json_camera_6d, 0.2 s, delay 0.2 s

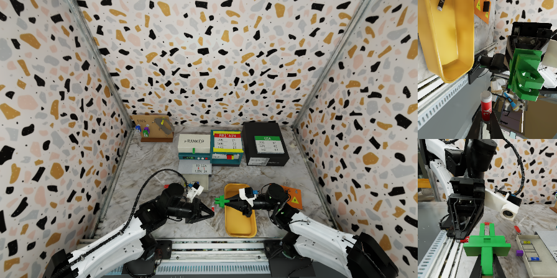R 73 253 690, -100 1 3, 1 -77 63, 11. L 8 294 677, 92 27 29, 39 -63 -67, 9. Camera 905, 2 -63 -78
{"right": {"position": [0.073, 0.253, 0.690], "rotation": [-0.032, -0.634, -0.773, 0.010, -0.774, 0.634], "gripper": 0.011}, "left": {"position": [0.008, 0.294, 0.677], "rotation": [0.003, -0.729, 0.684, 0.393, -0.628, -0.671], "gripper": 0.009}}

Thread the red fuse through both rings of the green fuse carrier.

{"right": {"position": [0.073, 0.253, 0.690], "rotation": [-0.032, -0.634, -0.773, 0.010, -0.774, 0.634], "gripper": 0.004}, "left": {"position": [0.021, 0.285, 0.649], "rotation": [0.064, -0.757, 0.650, 0.256, -0.617, -0.744], "gripper": 0.002}}
